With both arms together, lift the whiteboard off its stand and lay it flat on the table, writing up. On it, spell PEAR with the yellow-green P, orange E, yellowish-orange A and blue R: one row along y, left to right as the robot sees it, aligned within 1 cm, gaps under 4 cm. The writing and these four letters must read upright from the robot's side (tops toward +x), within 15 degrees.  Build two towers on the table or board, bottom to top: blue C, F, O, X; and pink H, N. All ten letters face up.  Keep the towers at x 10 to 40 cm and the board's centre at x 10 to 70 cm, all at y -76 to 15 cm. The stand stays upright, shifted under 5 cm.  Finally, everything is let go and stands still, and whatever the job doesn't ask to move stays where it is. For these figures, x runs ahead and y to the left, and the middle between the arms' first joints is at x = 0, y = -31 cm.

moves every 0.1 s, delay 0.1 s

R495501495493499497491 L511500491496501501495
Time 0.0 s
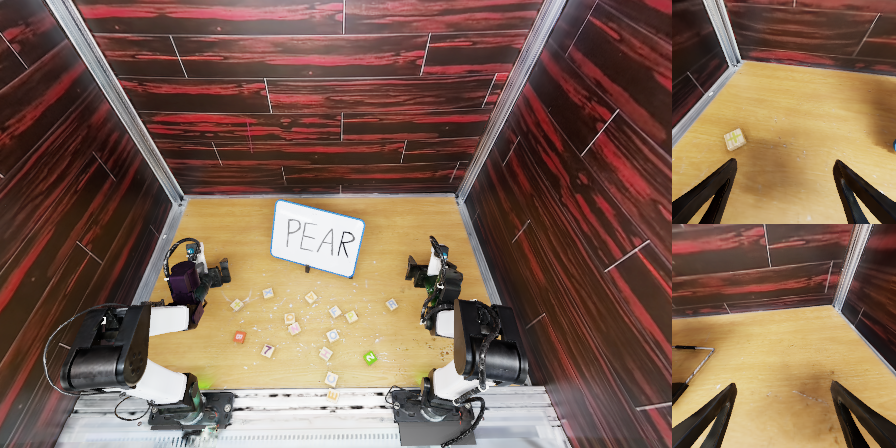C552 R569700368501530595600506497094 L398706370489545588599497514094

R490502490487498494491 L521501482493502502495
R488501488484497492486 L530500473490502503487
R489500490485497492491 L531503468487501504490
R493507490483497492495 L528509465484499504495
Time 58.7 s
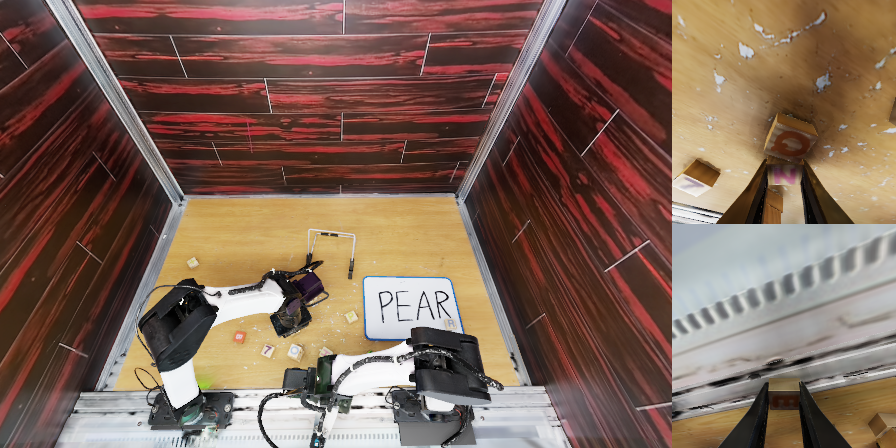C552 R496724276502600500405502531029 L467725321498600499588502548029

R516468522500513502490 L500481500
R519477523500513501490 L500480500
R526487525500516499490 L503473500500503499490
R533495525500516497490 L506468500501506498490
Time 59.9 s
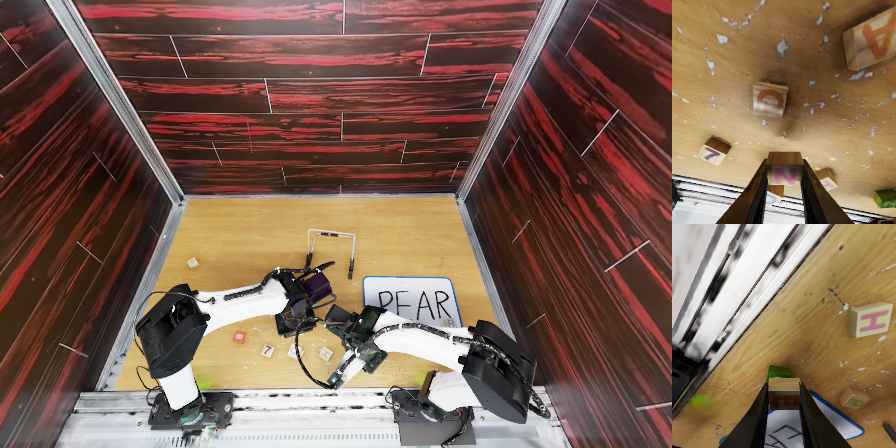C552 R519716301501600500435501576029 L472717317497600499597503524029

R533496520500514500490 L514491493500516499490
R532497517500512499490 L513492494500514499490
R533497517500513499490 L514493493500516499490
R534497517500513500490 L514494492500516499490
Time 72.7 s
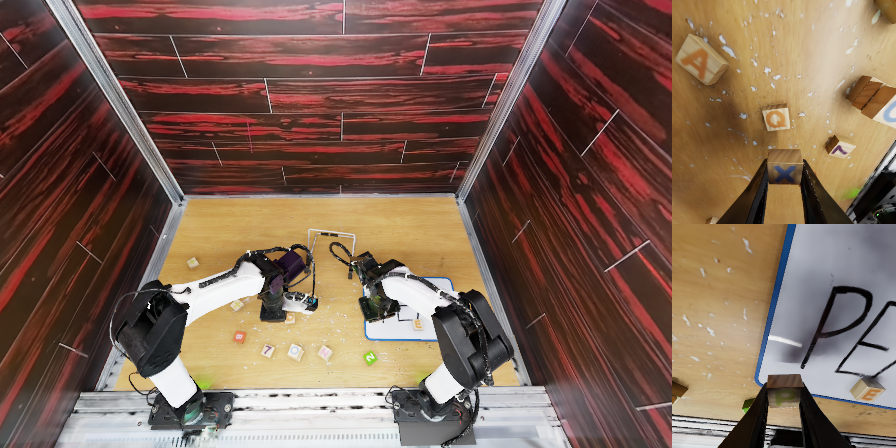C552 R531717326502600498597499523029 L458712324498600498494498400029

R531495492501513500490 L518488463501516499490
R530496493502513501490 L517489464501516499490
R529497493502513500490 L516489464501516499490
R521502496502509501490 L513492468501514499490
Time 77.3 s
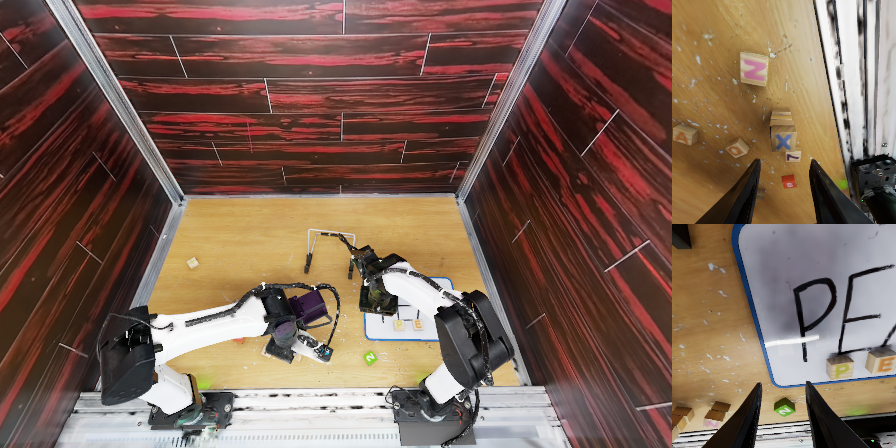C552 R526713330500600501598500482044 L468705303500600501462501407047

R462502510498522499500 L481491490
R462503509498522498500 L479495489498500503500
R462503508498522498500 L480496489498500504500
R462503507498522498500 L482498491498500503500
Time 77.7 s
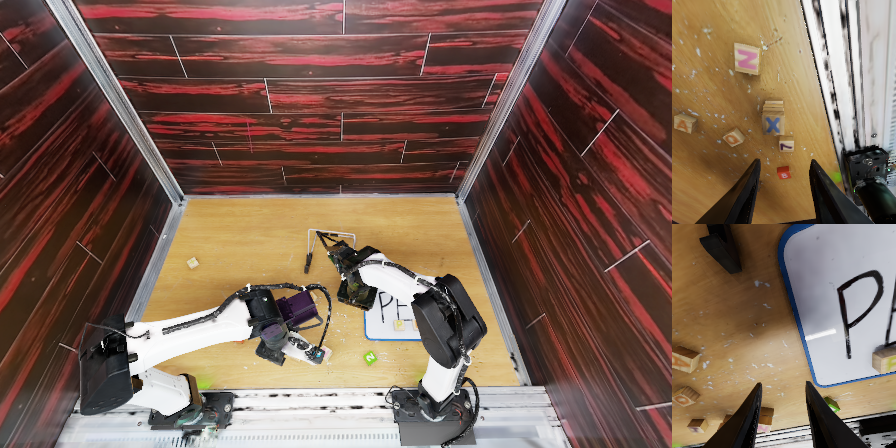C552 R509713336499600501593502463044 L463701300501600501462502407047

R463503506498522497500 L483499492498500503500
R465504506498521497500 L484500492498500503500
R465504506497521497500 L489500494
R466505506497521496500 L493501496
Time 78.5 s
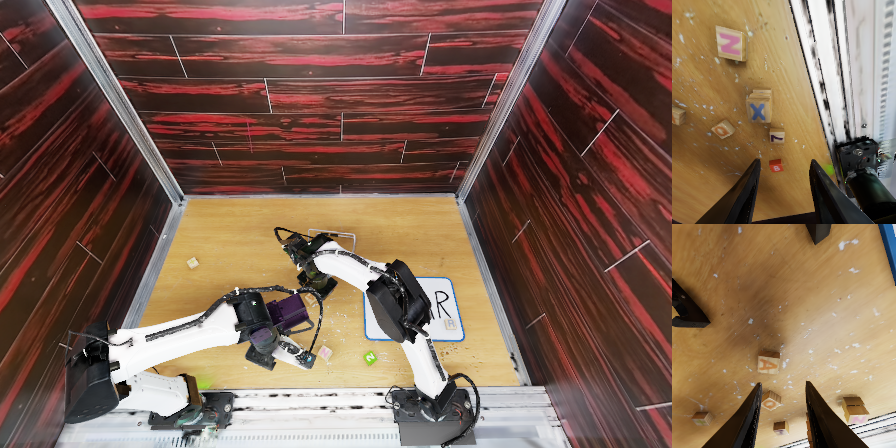C552 R484713344497600501575503434044 L459700298500600501462500407047

R485507501497512496500 L497502499
R486508499497510496500 L498501499
R491508496497508495500
R495508495497507495500
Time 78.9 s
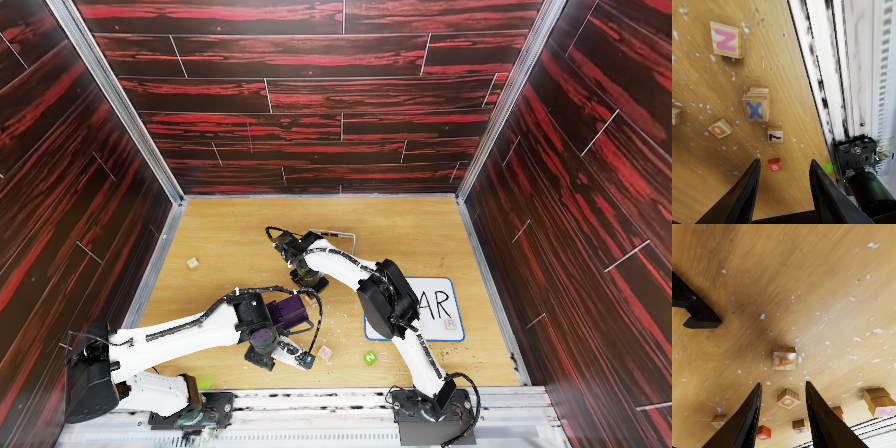C552 R478714346497600501569503428044 L458700298499600500462499407047

R500510494497505495500
R503513494498503495500
R504515494498502496500
R504517494498501496500
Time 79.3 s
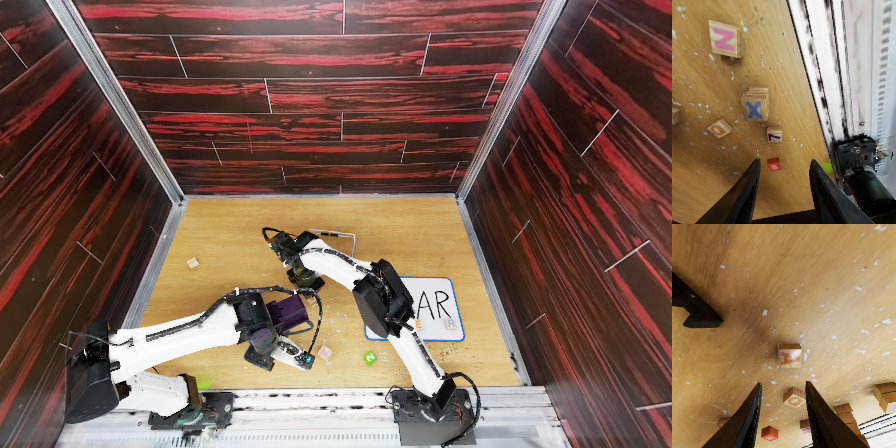C552 R477714346497600501566502425044 L458700298498600500462499407047

R504520495498501496500
R504519494498501496500
R504517494498501496500
R504514494498501496500
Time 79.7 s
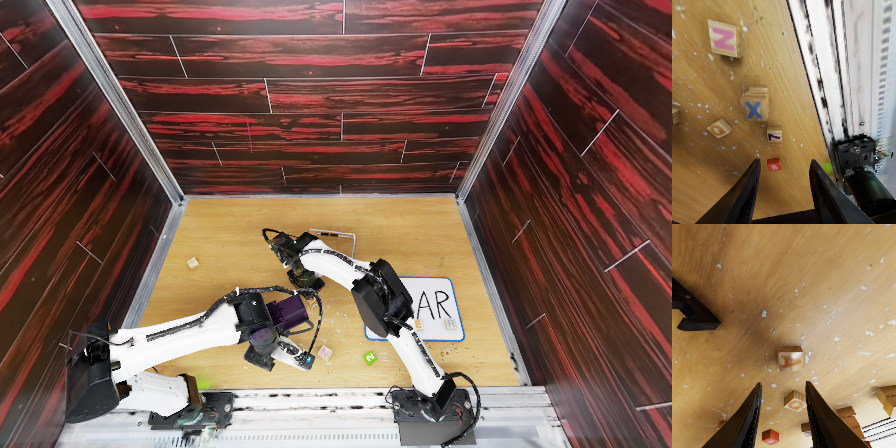C552 R477716346497600501565502424044 L458700298498600500462499407047

R504513494498500496500
R504513494498500496500
R504513494498500496500
R504511494498500496500
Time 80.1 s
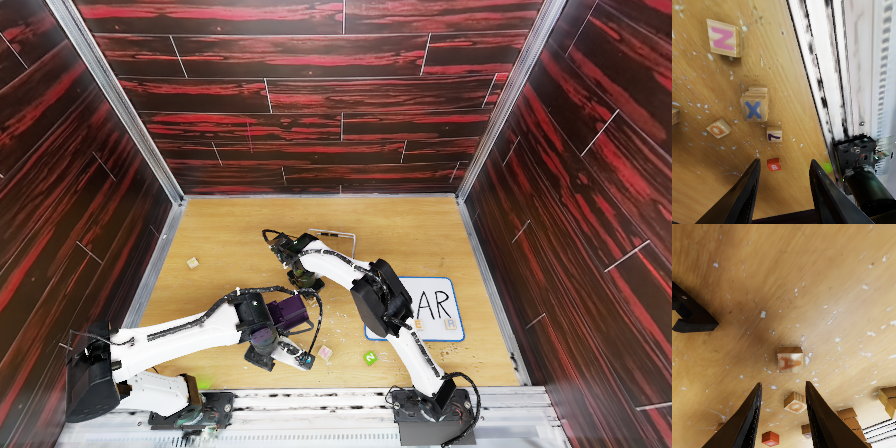C552 R477717346498600500565501424044 L458700298498600500462499407047

R504507496499500497500
R503502499
R503500501
R502499501
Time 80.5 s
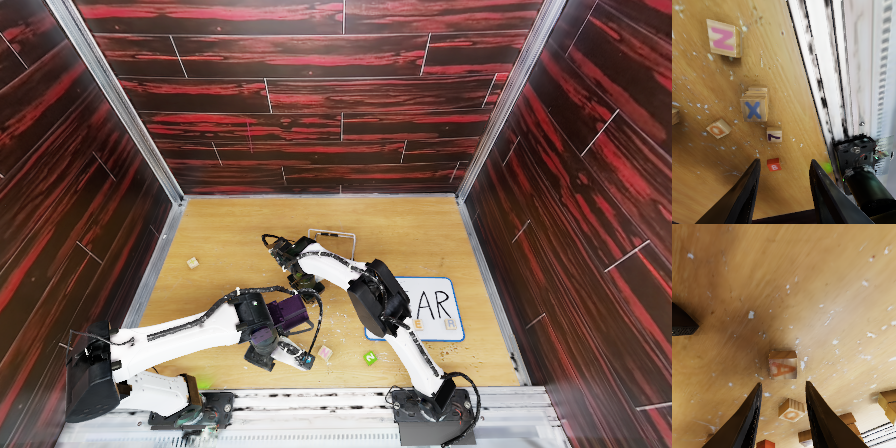C552 R477719344500600498565498424044 L458700298498600499462499407047

R502499501
R501499501
hold
hold
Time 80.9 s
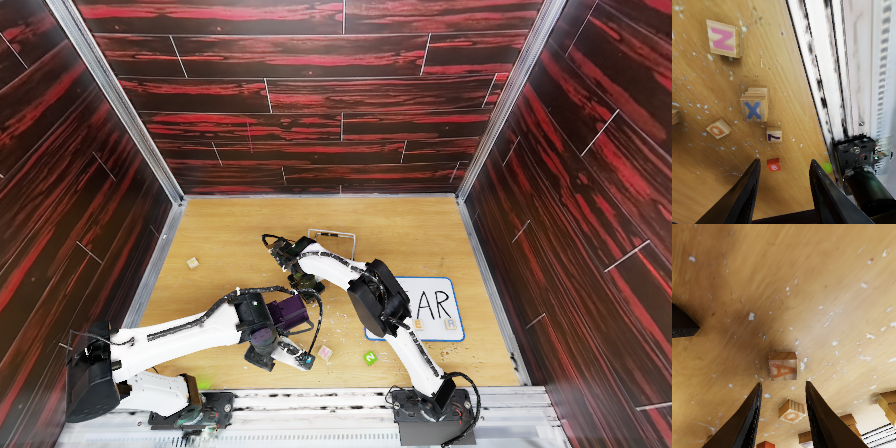C552 R477719345501600499565498424044 L458700298498600499462499408047

hold
R502506501
R504513501500498500500
R504517501
R502517503
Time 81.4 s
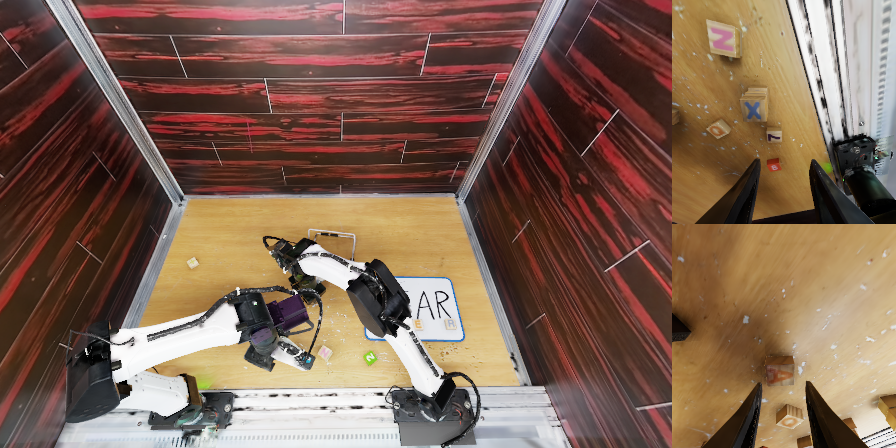C552 R479722344502600498565497424044 L458700298498600499462499408047

R500513505
R500513504
R499508505
R499505504
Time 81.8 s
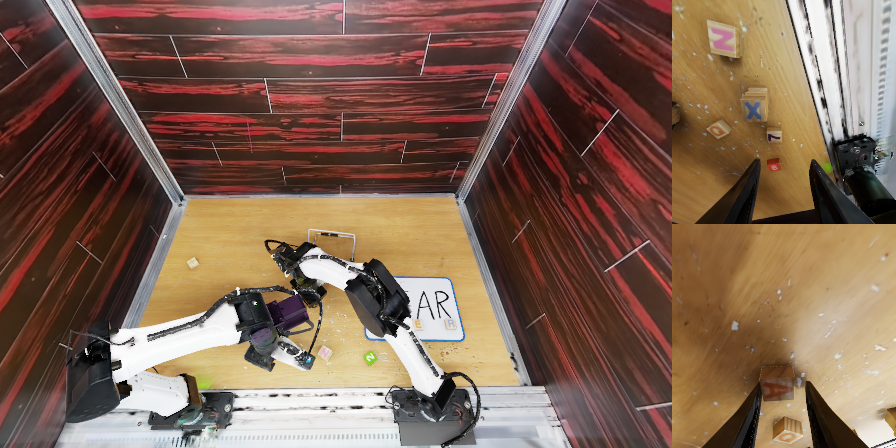C552 R479725344502600498566498425044 L458700298498600499462499408047

R500504503
R500504503
R500504503500498501495
R500503503500498500495
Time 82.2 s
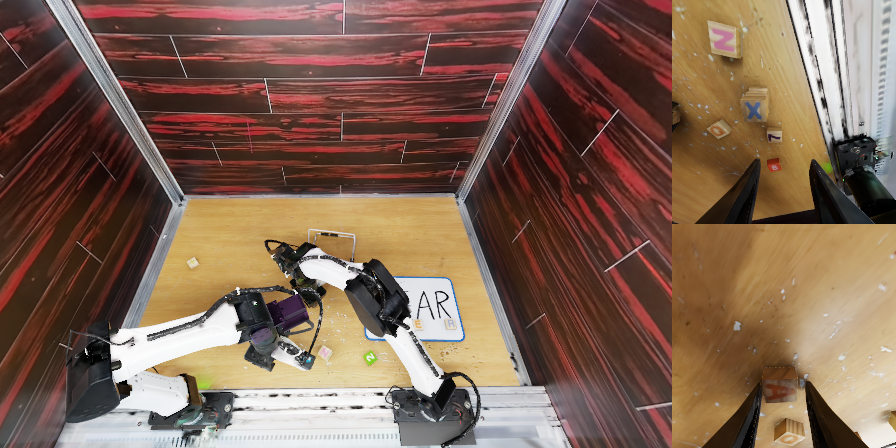C552 R478725344501600499566499425042 L458700298498600499462499408047

R501503502500499500494
R501502501
hold
hold
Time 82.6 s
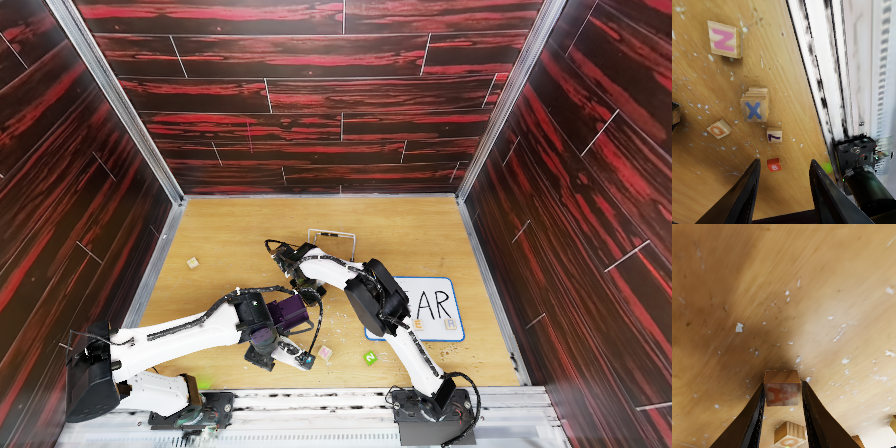C552 R478726345501600499567499426037 L458700298498600499462499408047

R500501500500500500478
R500501500500500500478
R501501499499500500487
R501501499499500500488
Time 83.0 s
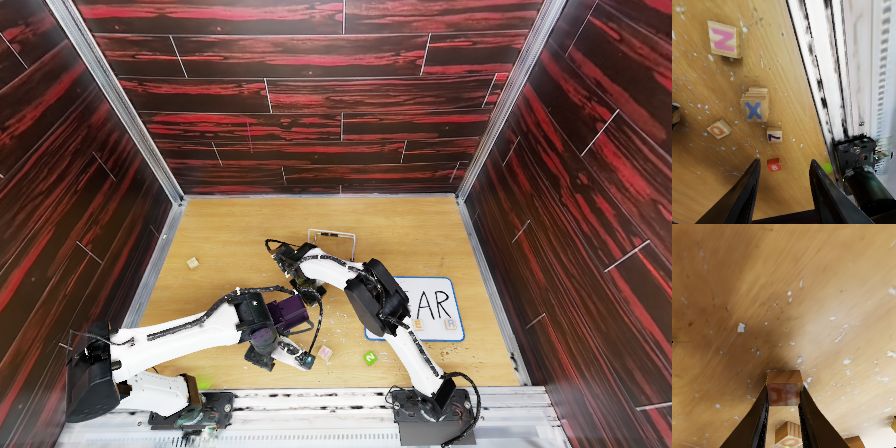C552 R478726345501600499567499426028 L458700298498600499462499408047

R501487499499500500488
R501472499
R508464498499494500490
R513458497500489501490
R523464494501481502490
R529467492502476503490
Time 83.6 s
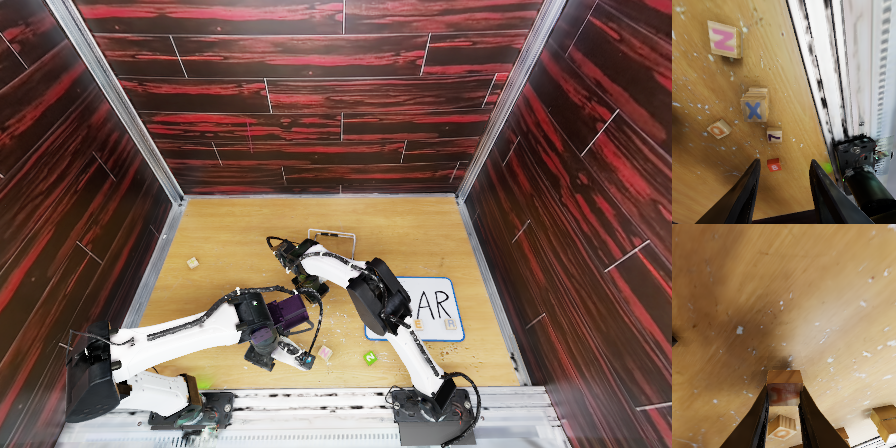C552 R483721344504600497572495431028 L458700298498600499462499408047

R532473491502472503490
R528478495503470504490
R526481497503469505490
R525482498504468506490
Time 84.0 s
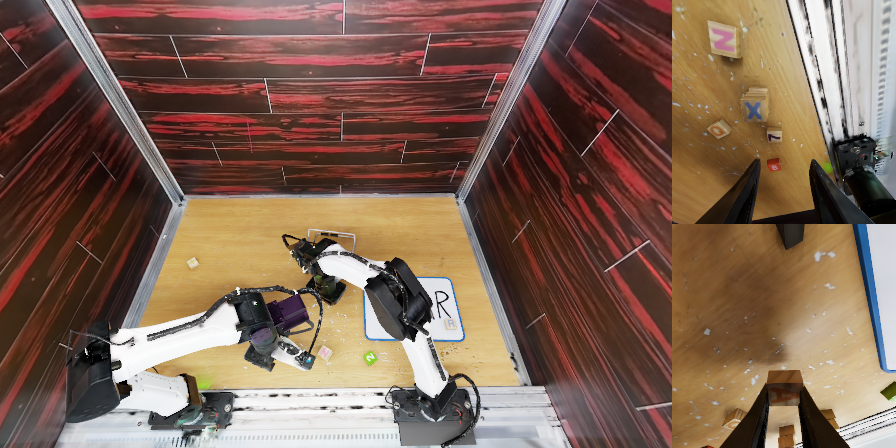C552 R495719340506600494585492449028 L458700298498600499462499408047

R525482499505468506490
R524482499505468507490
R524482500505468506490
R525483500505468506490
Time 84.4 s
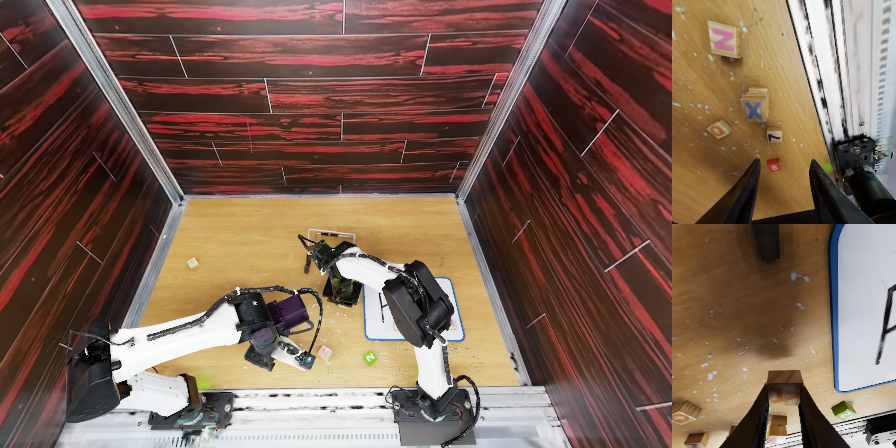C552 R506718337505600494597493475028 L458700298498600499462499408047

R525484499505467506490
R526485499505467506490
R525485499505467505490
R525486500505467505490
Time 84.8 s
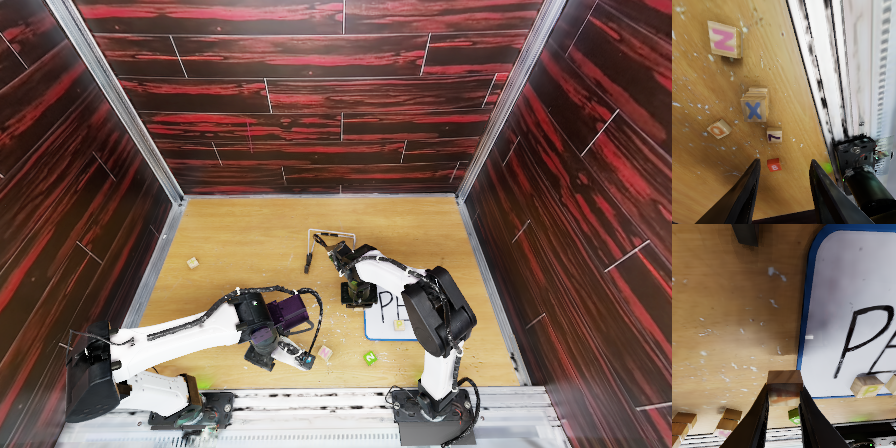C552 R517717335505600494600495503028 L458700298498600499462499408047

R526486499505467505490
R527487499505467505490
R527487499505467505490
R526488499505466505490
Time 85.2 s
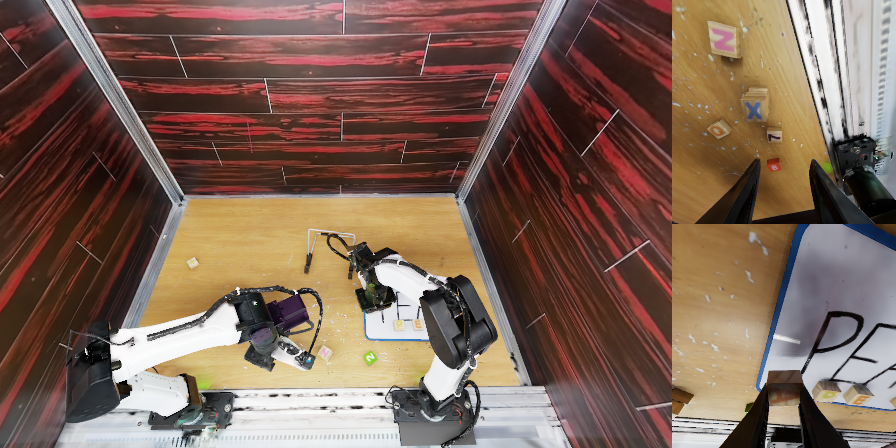C552 R530716332504600494594498534028 L458700298498600499462499408047

R526488499504466504490
R526488499504466504490
R527489498504466504490
R528489497504466504490
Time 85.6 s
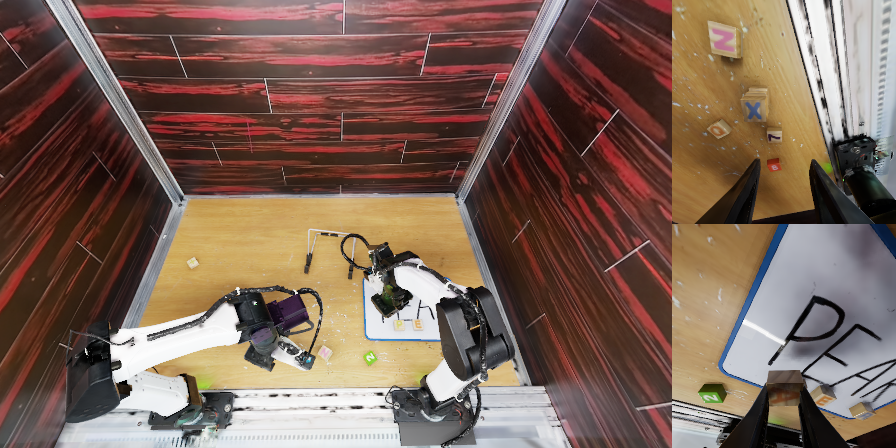C552 R541716330504600495580500560028 L458700298498600499462499408047

R528490496504465504490
R527490497504465504490
R527490497504465503490
R528491497504465503490
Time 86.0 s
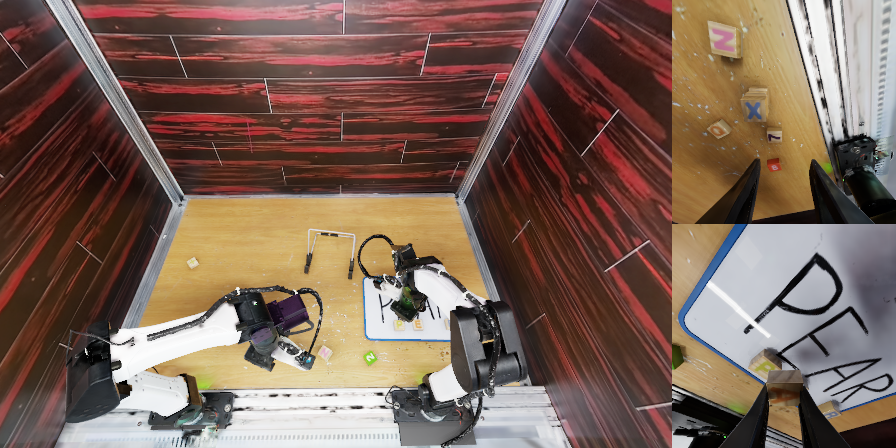C552 R552715327503600495560502580028 L458700298498600499462499408047

R528492496504465503490
R528492495504465503490
R528494496504464503490
R527496497504465503490
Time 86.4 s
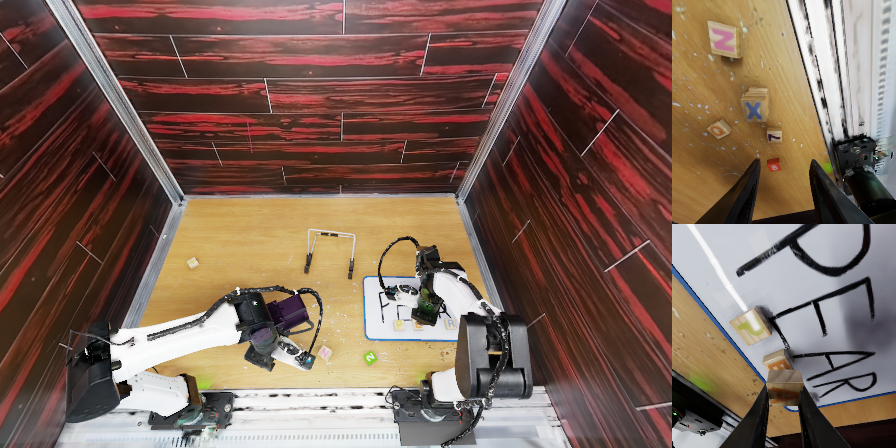C552 R564715325503600495535503593028 L458700298498600499462499408047

R517496500504472502490
R511500502504475502490
R507503503505477502490
R508506503504479502490
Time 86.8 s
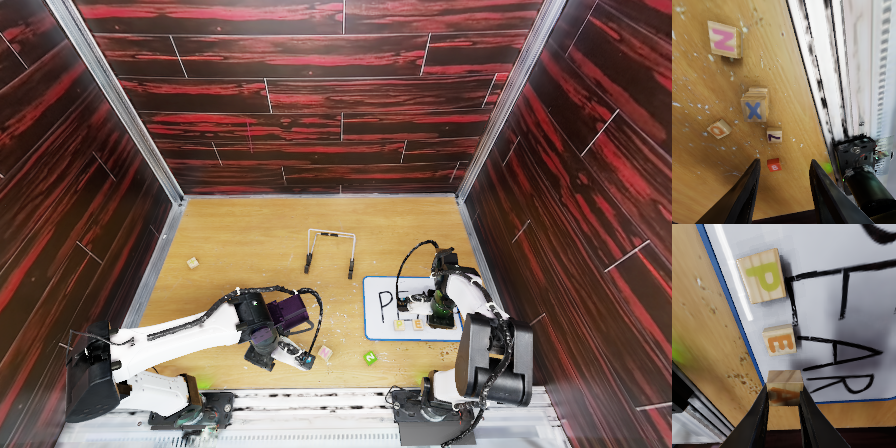C552 R570717323503600495515504599028 L458700298498600499462499408047

R506504503504484502490
R501504506504489502490
R498505506504493502490
R497506505503496502490
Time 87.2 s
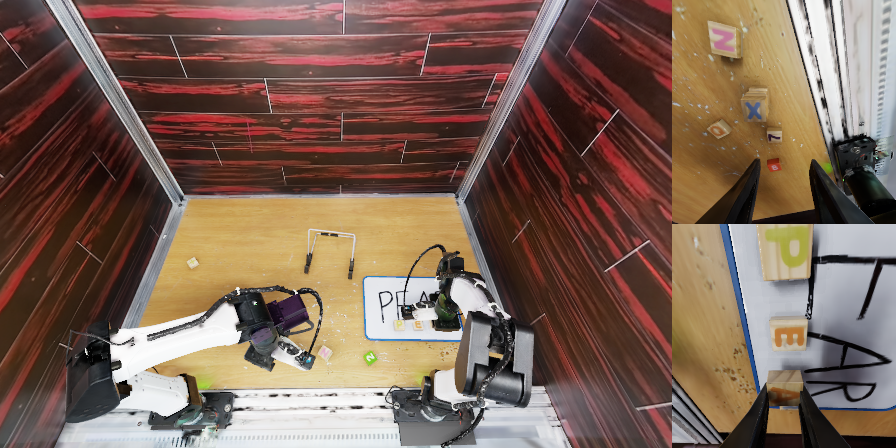C552 R572720322503600497501503600028 L458700298498600499462499408047

R496506505503498502490
R497505506503499502490
R496505505503499502490
R496502505503499502490
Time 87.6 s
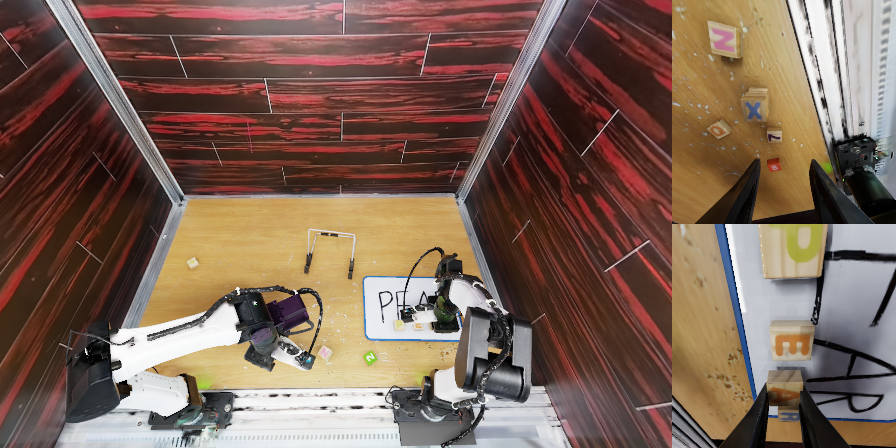C552 R573723322503600497499503600028 L458700298498600499462499408047

R496500505503499502490
R496498505503499502490
R496497505503499502490
R496497504502499502490
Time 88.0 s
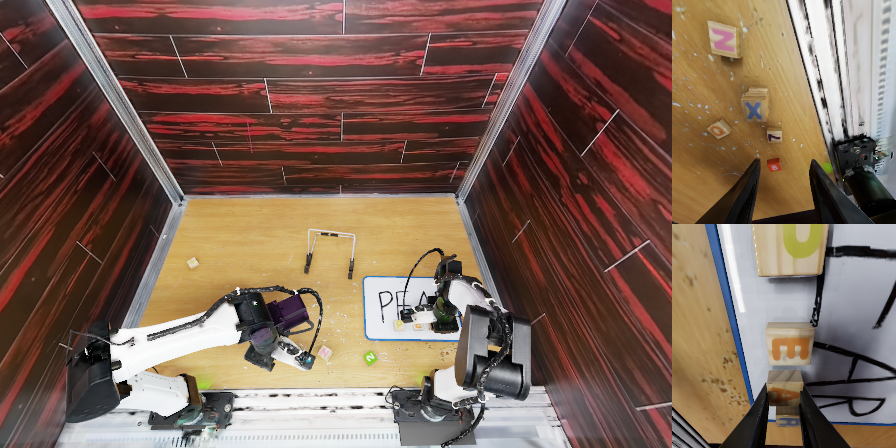C552 R573724323503600498499503600028 L458700298498600499462499408047

R496497503
R496497503
R496497503
R497497503
R498497502
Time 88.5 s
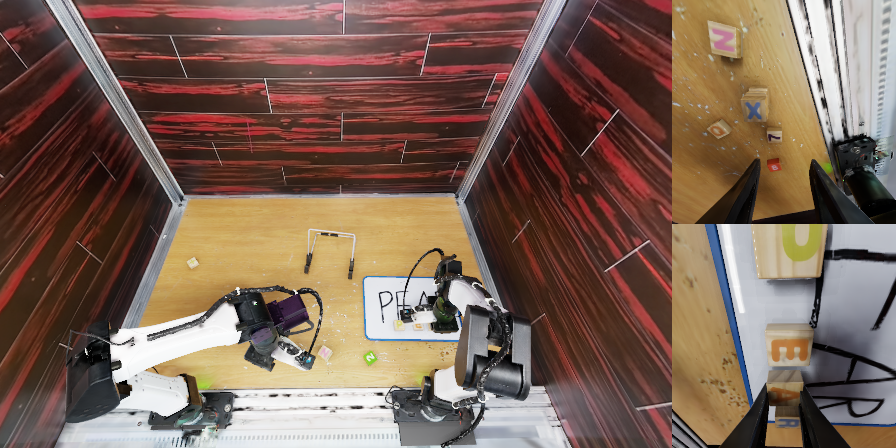C552 R572724323502600498499502600028 L458700298498600499462499408047

R499497502
R500497502
R500497502
R500498501
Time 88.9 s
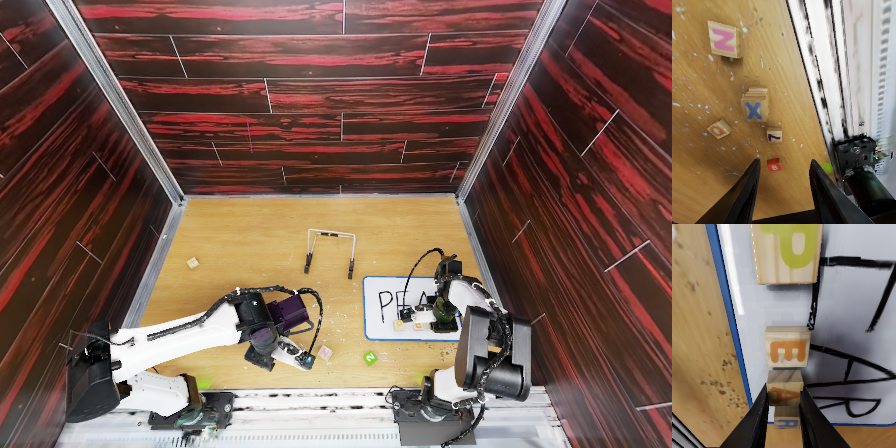C552 R572723323501600499499501600028 L458700298498600499462499408047

hold
hold
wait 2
R500499500500501500517
R500500500500501500517
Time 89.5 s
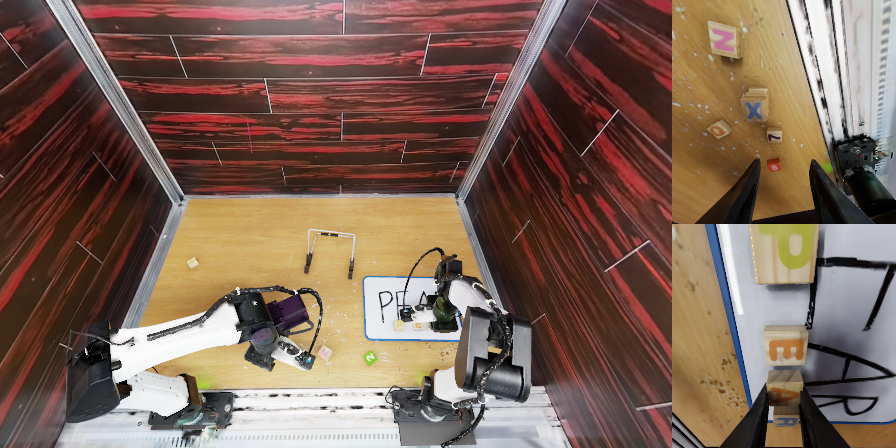C552 R572723323501600499499501600031 L458700298498600499462499408047

R500500500500501500513
hold
hold
hold
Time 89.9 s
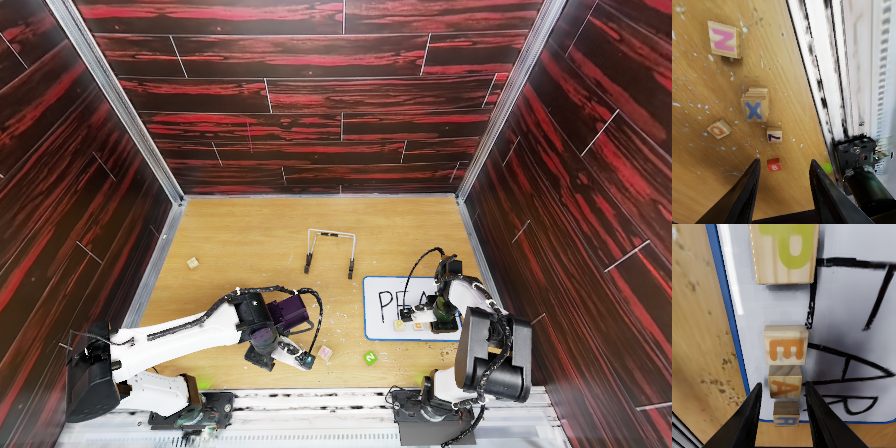C552 R572723323501600499499501600043 L458700298498600499462499408047

R500488500
R500475500
R500470499500506500500
R499472494499513500500
R498482488497519501500
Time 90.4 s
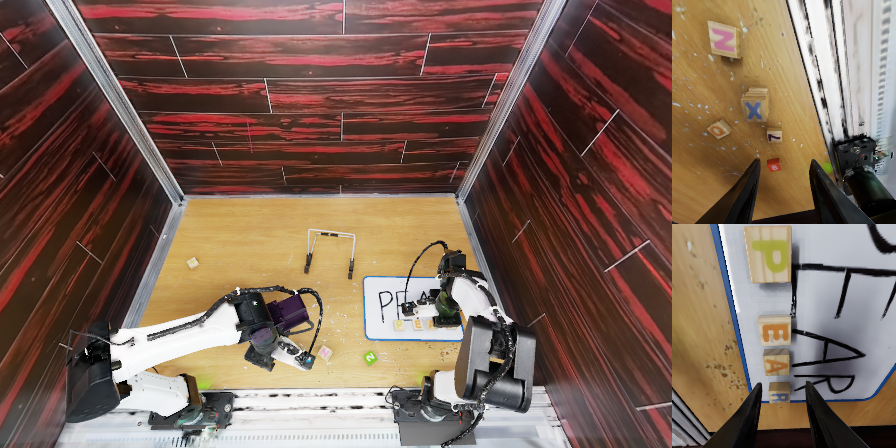C552 R572714326502600503502497600043 L458700298498600499462499408047

R497488486496524501500
R498490488497527501500
R498489490498528501500
R499489491498529501500
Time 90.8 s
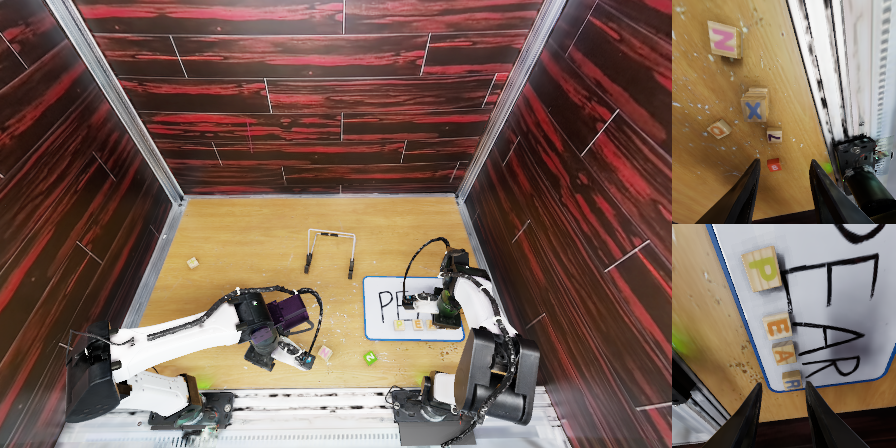C552 R571711323502600500522499598043 L458700298498600499462499408047

R499489491499529500500
R499493493499521500500
R499497495499513500500
R500499498499507500500
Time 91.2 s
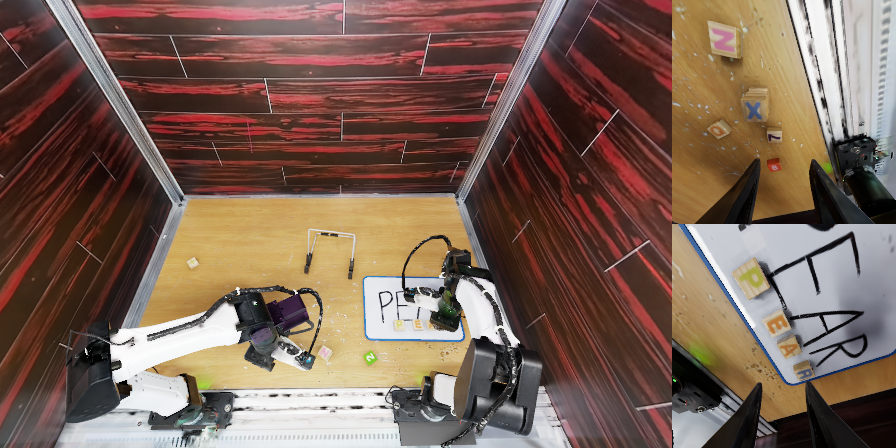C552 R571707320501600500545500589043 L458700298498600499462499408047

R501500500499504500500
hold
hold
hold
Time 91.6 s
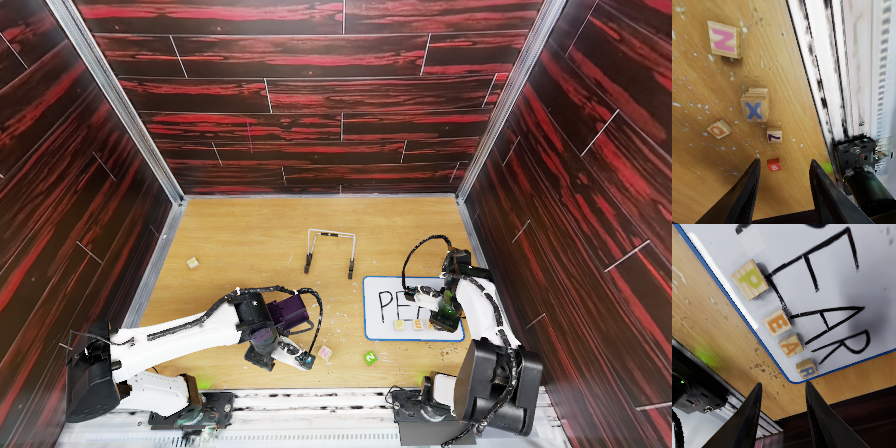C552 R571707320501600499547500588043 L458700298498600499462499408047

hold
hold
hold
hold
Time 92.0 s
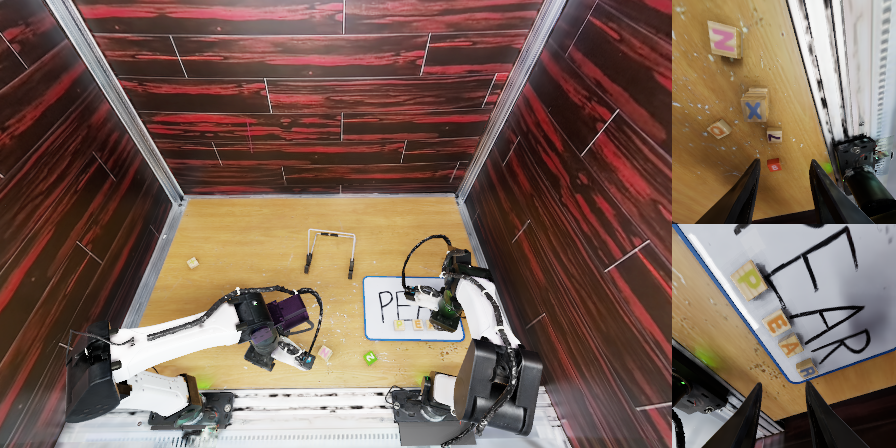C552 R571707320501600499548500588043 L458700298498600499462499408047

hold
hold
hold
hold
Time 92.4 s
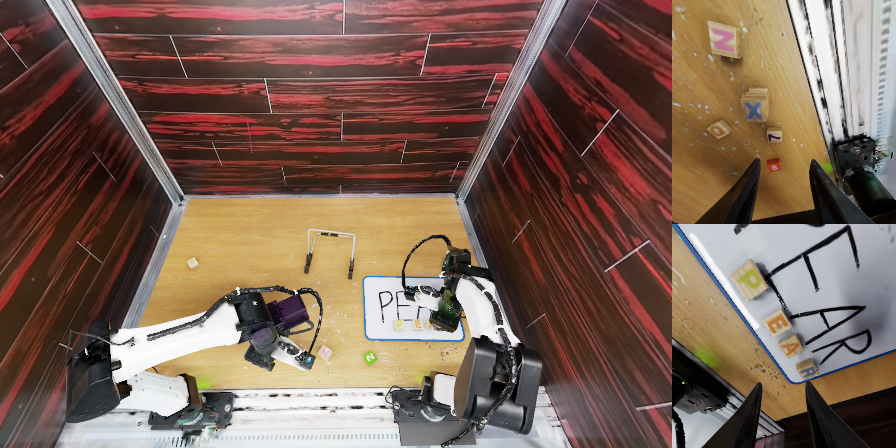C552 R571707320501600499548501588043 L458700298498600499462499408047

hold
hold
hold
hold
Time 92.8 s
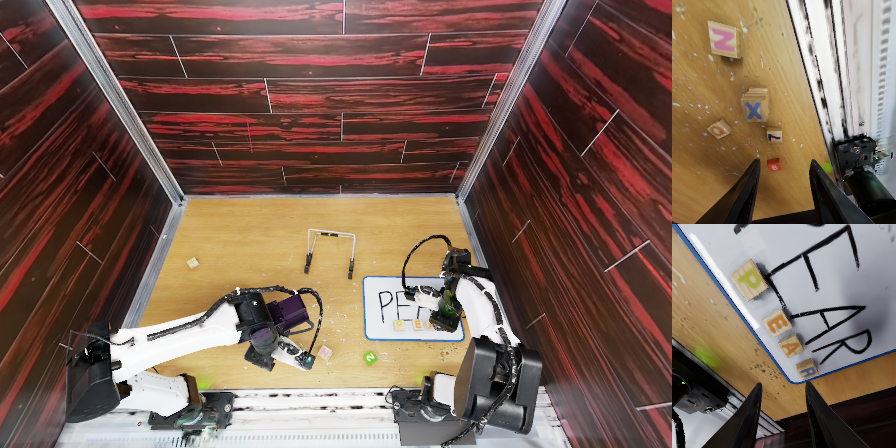C552 R571707320501600498548501588043 L458700298498600499462499408047

done
